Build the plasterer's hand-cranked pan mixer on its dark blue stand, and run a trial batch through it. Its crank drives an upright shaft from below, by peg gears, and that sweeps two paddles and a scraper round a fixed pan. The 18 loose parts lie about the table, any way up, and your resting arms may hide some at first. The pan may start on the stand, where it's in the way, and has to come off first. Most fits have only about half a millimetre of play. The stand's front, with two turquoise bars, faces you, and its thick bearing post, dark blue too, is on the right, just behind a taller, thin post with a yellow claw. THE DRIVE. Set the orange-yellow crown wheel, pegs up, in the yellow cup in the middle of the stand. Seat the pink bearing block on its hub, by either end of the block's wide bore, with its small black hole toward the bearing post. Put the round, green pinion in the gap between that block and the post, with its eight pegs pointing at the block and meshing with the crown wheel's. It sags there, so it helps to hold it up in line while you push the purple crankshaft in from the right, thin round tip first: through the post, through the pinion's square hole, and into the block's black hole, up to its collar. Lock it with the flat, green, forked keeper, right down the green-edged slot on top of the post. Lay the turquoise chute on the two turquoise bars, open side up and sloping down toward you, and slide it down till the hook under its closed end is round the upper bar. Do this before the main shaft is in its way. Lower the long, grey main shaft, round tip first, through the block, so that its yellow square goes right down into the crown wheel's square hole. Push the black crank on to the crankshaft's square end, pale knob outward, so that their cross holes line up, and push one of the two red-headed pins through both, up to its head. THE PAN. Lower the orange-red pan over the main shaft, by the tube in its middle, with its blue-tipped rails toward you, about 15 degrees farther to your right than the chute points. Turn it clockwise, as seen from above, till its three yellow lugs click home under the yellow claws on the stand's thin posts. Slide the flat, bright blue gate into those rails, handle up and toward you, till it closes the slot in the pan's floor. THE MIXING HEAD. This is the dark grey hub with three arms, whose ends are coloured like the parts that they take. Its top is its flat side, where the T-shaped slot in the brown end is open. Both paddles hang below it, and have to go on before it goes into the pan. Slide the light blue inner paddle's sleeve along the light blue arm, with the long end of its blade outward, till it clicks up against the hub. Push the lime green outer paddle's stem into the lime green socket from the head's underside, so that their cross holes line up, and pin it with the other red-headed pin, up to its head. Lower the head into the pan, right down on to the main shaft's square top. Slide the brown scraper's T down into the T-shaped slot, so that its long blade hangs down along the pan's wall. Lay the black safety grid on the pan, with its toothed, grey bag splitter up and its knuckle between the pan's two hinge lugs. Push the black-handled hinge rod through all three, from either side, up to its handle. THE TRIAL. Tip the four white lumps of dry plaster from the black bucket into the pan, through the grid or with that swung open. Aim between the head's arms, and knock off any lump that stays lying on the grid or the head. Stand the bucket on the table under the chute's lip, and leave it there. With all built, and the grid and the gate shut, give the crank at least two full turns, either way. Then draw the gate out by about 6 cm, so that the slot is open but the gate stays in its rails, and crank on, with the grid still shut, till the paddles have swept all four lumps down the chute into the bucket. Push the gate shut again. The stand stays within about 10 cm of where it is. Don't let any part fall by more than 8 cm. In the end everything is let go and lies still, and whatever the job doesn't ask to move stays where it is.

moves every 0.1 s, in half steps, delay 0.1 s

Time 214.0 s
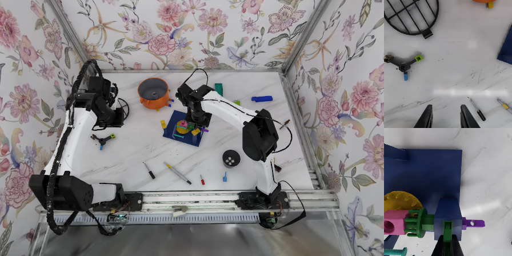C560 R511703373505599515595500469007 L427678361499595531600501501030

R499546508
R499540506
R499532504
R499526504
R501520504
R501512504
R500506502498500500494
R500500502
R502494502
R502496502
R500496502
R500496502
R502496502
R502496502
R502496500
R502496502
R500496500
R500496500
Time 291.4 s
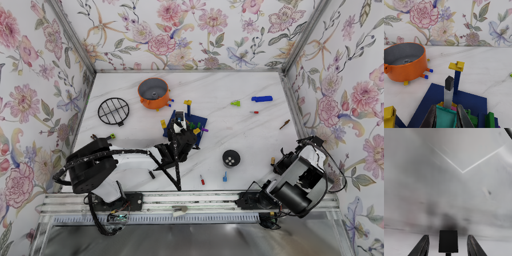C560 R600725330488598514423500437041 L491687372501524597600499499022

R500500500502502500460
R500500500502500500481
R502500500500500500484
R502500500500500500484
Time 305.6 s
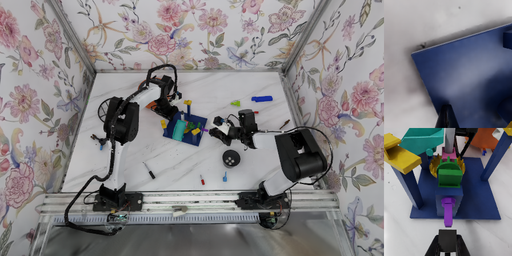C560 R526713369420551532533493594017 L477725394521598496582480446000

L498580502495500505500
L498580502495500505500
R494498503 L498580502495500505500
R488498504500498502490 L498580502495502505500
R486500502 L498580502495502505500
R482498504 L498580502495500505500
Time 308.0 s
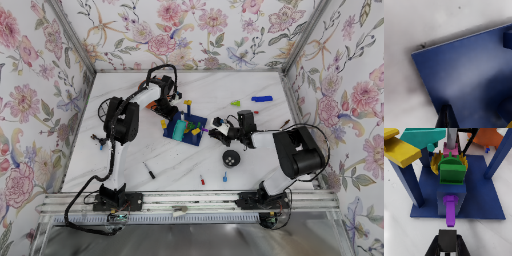C560 R526715368420551530532493595017 L477725394521598496582480446000

R501486504 L498580502495500505500
R501492504 L498580502495500505500
L498580502495500505500
L498580502495500505500
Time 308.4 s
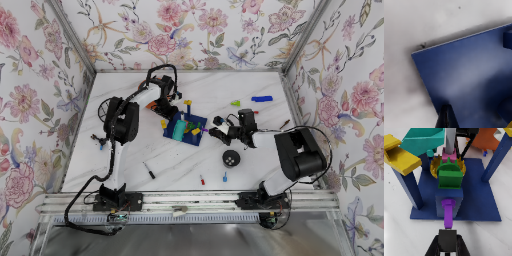C560 R526713369419550531532493595017 L477725394521598496582480446000

L498580502495500505500
L498580502495500505500
L498580502495500505500
R494500501504498499490 L498580502495502505500
R488500502 L498580502495502505500
R486500502 L498580502495500505500
R483498506508500499490 L498580502495500505500
R479498509510500499490 L498580502495500505500
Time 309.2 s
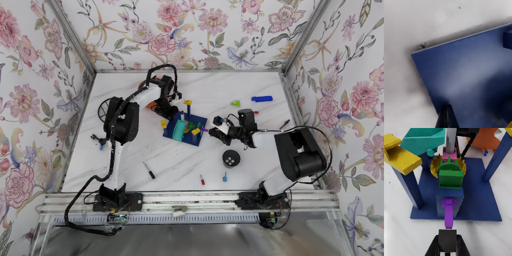C560 R526713369419550531531492595017 L477725394521598496582480446000

R477500511512502498490 L498580502495500505500
R475502511510502499490 L498580502495500505500
R471500512512500500490 L498580502495500505500
R469500510512500502490 L498580502495502505500
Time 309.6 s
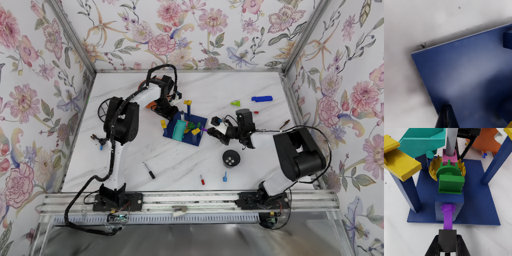C560 R524713370420551533532488594017 L477725394521598496582480446000

R477500509508500503490 L498580502495502505500
R477500507508500501490 L498580502495500505500
R477500507508500501490 L498580502495500505500
R473500510506500501490 L498580502495500505500
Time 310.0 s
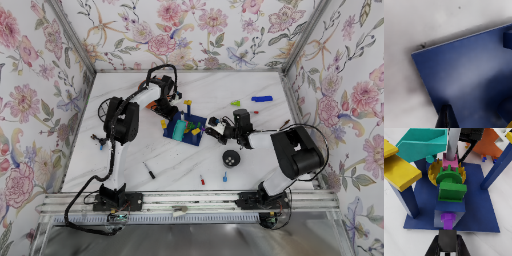C560 R522713371420550534531485594017 L477725394521598496582480446000

R471498510 L498580502495500505500
R471498510 L498580502495500505500
R471498510 L498580502495500505500
R477498507 L498580502495500505500
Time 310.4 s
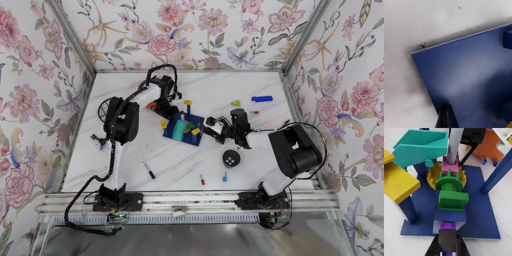C560 R519713371421550535531483594017 L477725394521598496582480446000

R477498507 L498580502495502505500
R500500500500500500490 L498580502495502505500
L498580502495500505500
L498580502495500505500
R496500499 L498580502495500505500
R496500499500498500514 L498580502495500505500
R496500499500500500509 L498580502495500505500
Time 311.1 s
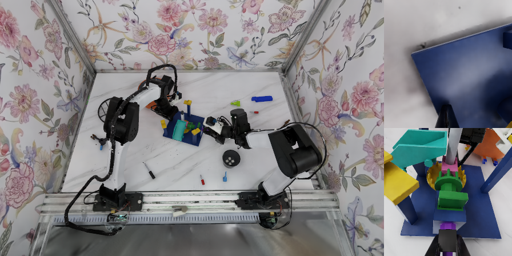C560 R519713371421550535531484594017 L477725394521598496582480446000

R498500498500500500507 L498580502495500505500
L498580502495500505500
L498580502495502505500
L498580502495502505500
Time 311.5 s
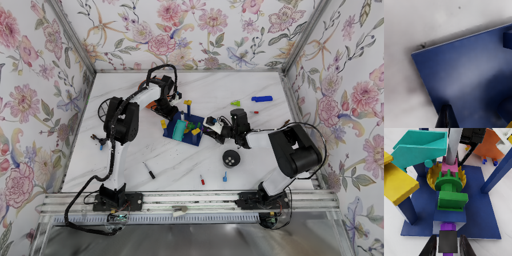C560 R519713371421550535531484594025 L477725394521598496582480446000

L498580502495500505500
R511494494 L498580502495500505500
R519488491 L498580502495500505500
R524486487 L498580502495500505500
R522496485 L498580502495500505500
R524506483494500499500 L498580502495500505500
R524514481492498497500 L498580502495502505500
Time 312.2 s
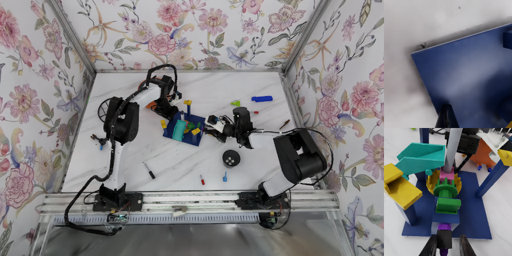C560 R520709371420548536531481593025 L477725394521598496582480446000

R526512480492500497500 L498580502495502505500
R526508480494500497500 L498580502495500505500
R525508478494500499500 L498580502495500505500
R523510479494500499500 L498580502495500505500
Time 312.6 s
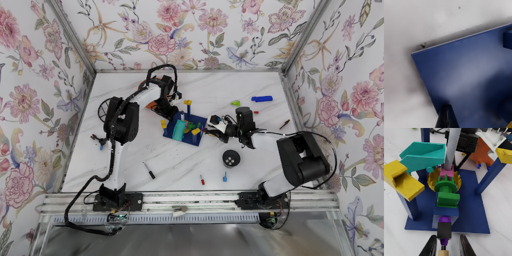C560 R523707370420548536531482593025 L477725394521598496582480446000

R518516482492498497500 L498580502495500505500
R512518484492498497500 L498580502495500505500
R508518487494500499500 L498580502495500505500
R509514491 L498580502495500505500
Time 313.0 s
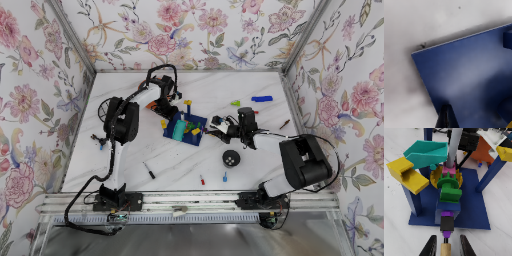C560 R524707369420549535530482594025 L477725394521598496582480446000

R509512491 L498580502495502505500
R507510495 L498580502495502505500
R503506496 L498580502495500505500
R502502498 L498580502495500505500
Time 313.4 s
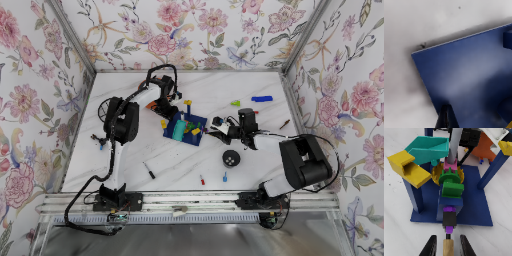C560 R525709368420550535531484594025 L477725394521598496582480446000

L498580502495500505500
L498580502495500505500
L498580502495500505500
R502486500496500499500 L498580502495500505500
R506472499494502499500 L498580502495500505500
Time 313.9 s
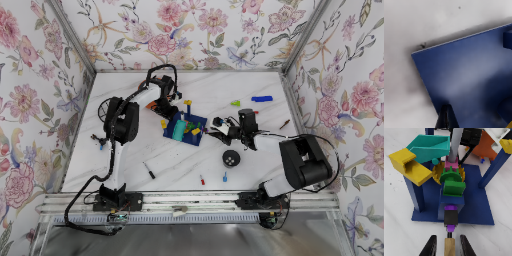C560 R526709368420550534531485594025 L477725394521598496582480446000

R491466481473508493500 L498580502495502505500
R475462465456512490500 L498580502495502505500
R459488435435522480500 L498580502495500505500
R452520410417532471500 L498580502495500505500
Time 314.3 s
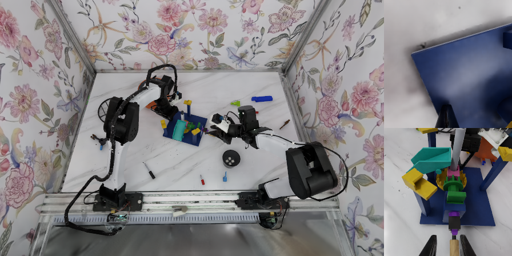C560 R525703366421552532532490594025 L477725394521598496582480446000

R463550388412544457500 L498580502495500505500
R477562384414556447500 L498580502495500505500
R496560381429566439500 L498580502495500505500
R509556386443574433500 L498580502495500505500
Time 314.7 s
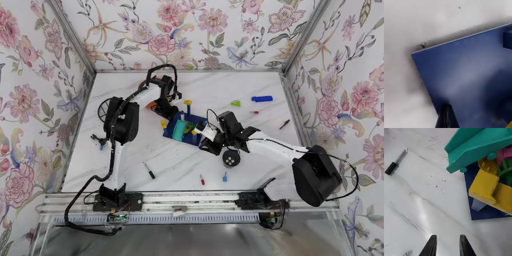C560 R513707345436575513543522588025 L477725394521598496582480446000

R527548396467580434500 L498580502495500505500
R536540406485582433500 L498580502495502505500
R546532421509584442500 L498580502495502505500
R548522437525582448500 L498580502495500505500
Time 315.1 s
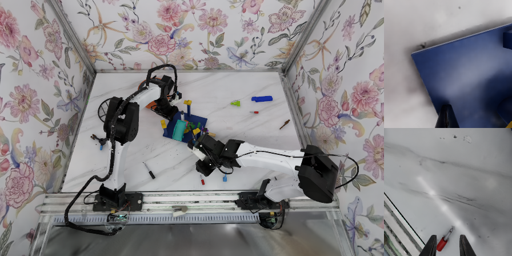C560 R512714322464593509569520569025 L477725394521598496582480446000

R548512453544578466500 L498580502495500505500
R542502466560574480500 L498580502495500505500
R532490480569564501500 L498580502495500505500
R523484489575556516500 L498580502495500505500
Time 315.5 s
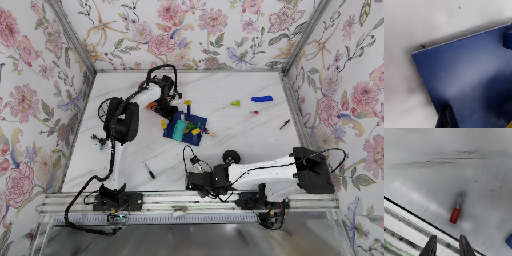C560 R516717308485594530586498550025 L477725394521598496582480446000

R513486504570546529500 L498580502495500505500
R510494511565536534500 L498580502495502505500
R512504529552528527500 L498580502495502505500
R505508536541520523500 L498580502495500505500
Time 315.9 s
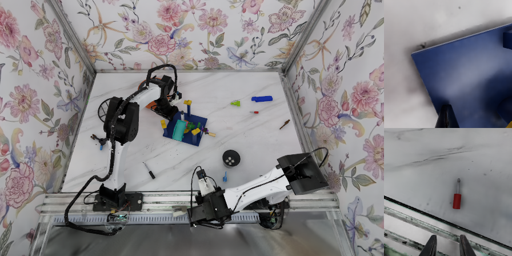C560 R516719302483582555594497535025 L477725394521598496582480446000

R500500534530512516500 L498580502495500505500
R499492526525506509500 L498580502495500505500
R499488522523504505500 L498580502495500505500
R503488522520502501500 L498580502495500505500
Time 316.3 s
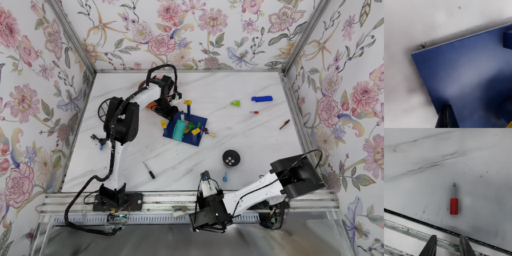C560 R516721304480576561596503529025 L477725394521598496582480446000

R507488521520502497500 L498580502495500505500
R509490521520502497500 L498580502495500505500
R509490519518502496500 L498580502495502505500
R508490515516500496500 L498580502495502505500
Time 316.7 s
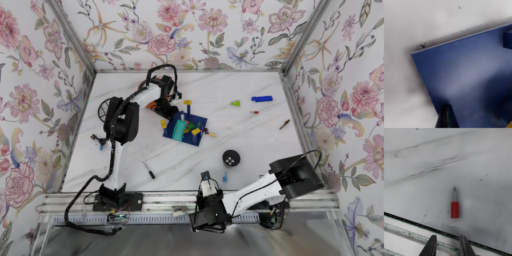C560 R516720305480574564596503528025 L477725394521598496582480446000

R506492511512500496500 L498580502495500505500
R503494506508498499500 L498580502495500505500
R500496502 L498580502495500505500
L498580502495500505500
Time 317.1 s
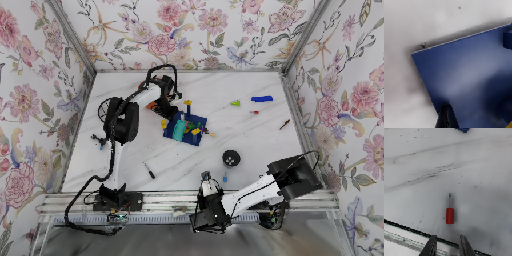C560 R517719306480570568596500528025 L477725394521598496582480446000

L498580502495500505500
L498580502495500505500
L498580502495502505500
R497512508500500500511 L498580502495502505500
